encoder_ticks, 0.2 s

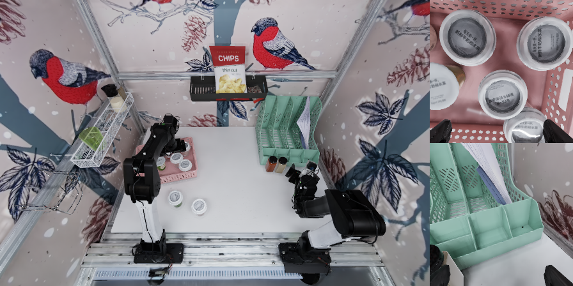R joints -1 88 11 65 23 9, 348 -372 118, 90 -39 -21, -41 -91 -9, 85. L joints -3 115 102 -62 -4 -18, 445 291 137, 25 7 -97, 26 -97 -1, 85. Camera -123 64 878, 65 1 -76, 0 -100 -1
2033,3054,2177,2788,2307,2152,85,2012,3358,3212,1340,1999,1848,85

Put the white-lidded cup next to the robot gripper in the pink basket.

2033,3054,2177,2788,2307,2152,85,1992,3153,2964,1366,2021,1916,85
